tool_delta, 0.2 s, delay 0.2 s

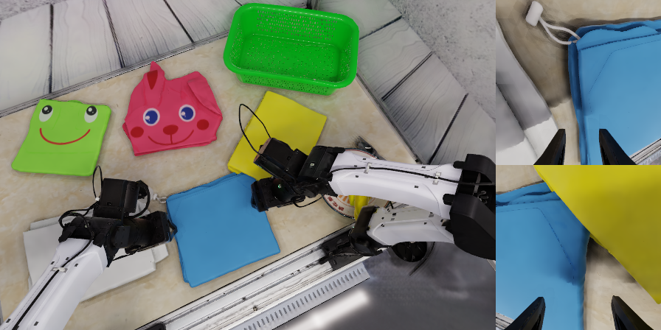R 43 756 215, -37 93 -2, 88 36 30, 63. L -197 756 137, 32 93 18, 91 -35 23, 32. Camera 809, 0 93 38, 100 0 0

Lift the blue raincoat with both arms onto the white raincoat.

R485483502506490505497 L487516504493489496496
